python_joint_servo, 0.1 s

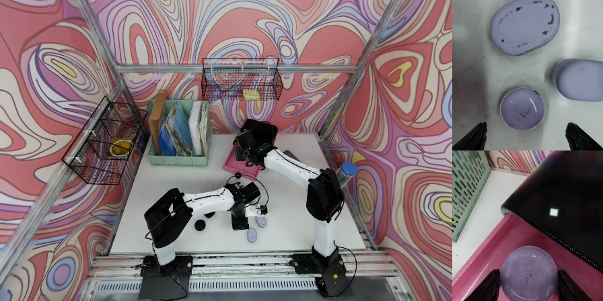R joints 37 115 97 -31 19 19, 460 -25 173, 70 12 -71, 18 -98 1, 51. L joints -58 102 67 -45 6 30, 171 -4 47, 0 -19 -98, -100 -2 1, 74. Camera -127 67 881, 64 -1 -77, -1 -100 0
right.servo_j([0.651, 2.002, 1.700, -0.549, 0.330, 0.339])
right.gripper.move(0.051)
left.servo_j([-1.010, 1.786, 1.166, -0.778, 0.106, 0.529])
left.gripper.move(0.074)

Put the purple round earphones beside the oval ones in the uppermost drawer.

right.servo_j([0.645, 2.032, 1.662, -0.470, 0.311, 0.328])
right.gripper.move(0.034)
left.servo_j([-1.019, 1.847, 1.111, -0.675, 0.099, 0.515])
left.gripper.move(0.075)
